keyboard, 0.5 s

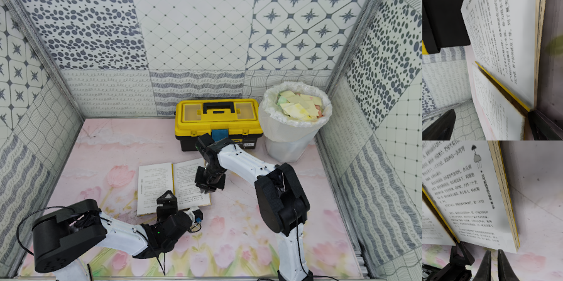R -25 817 429, -28 96 -7, 95 27 -15, 7. L -149 838 390, -7 42 90, 1 91 -42, 82. Camera 884, 0 78 63, 100 0 0

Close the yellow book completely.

R> a39 f14 w24 i3 q12 j4 x7 L> a10 r6 s22 i3 e2 l1
